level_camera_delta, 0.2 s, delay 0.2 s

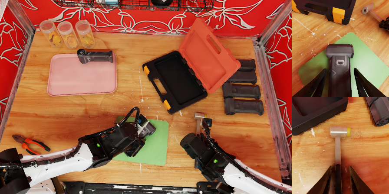R 227 836 199, 13 77 63, 99 -4 -16, 41. L -20 810 205, 47 76 44, 70 -2 -71, 67. Camera 852, 1 91 41, 100 -2 0

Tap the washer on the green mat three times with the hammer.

R495501501499498502499 L481514485500500502518
